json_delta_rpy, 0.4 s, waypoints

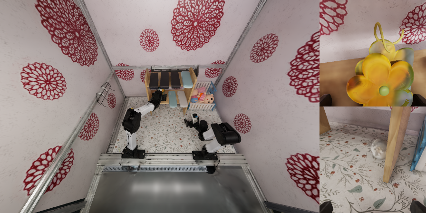R 322 -214 86, 86 43 -27, 45 -89 -1, 91. L 528 78 228, 93 -13 -34, -15 -99 -1, 91. Camera -161 52 878, 63 3 -78, 2 -100 -2

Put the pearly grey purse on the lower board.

{"right": {"position": {"x": -0.1, "y": 0.0, "z": -0.1}, "rotation": {"roll": 0.0, "pitch": -0.1, "yaw": 0.0}}, "left": {"position": {"x": -151.8, "y": -1.5, "z": 13.0}, "rotation": {"roll": 0.5, "pitch": -3.0, "yaw": -5.9}, "grip": 1.00}}
